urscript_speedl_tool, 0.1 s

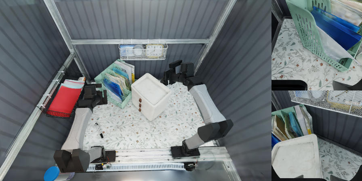R 204 570 539, -55 47 69, 81 10 57, 56. L -267 676 429, -2 68 73, 100 -2 5, 74. Camera 899, -1 79 62, 100 1 0

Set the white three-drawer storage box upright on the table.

speedl(in_tool([0.003, -0.004, 0.055, 0.03, -0.02, -0.09]), a=5) # right
rq_move(60) # right
speedl(in_tool([0.000, 0.000, 0.000, 0.00, 0.00, 0.00]), a=5) # left
rq_move(0) # left
